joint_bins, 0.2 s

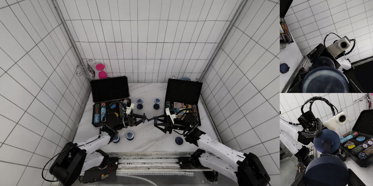R joints 33 56 23 33 -48 19, 182 -41 255, 17 99 -2, 92 -16 -35, 58. L joints -29 66 21 55 51 -79, 199 39 266, 15 -98 11, -33 5 94, 61. Camera -122 66 892, 64 -1 -77, -1 -100 0

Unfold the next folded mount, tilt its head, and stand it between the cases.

128 128 128 128 128 128 47 128 129 128 128 129 128 54
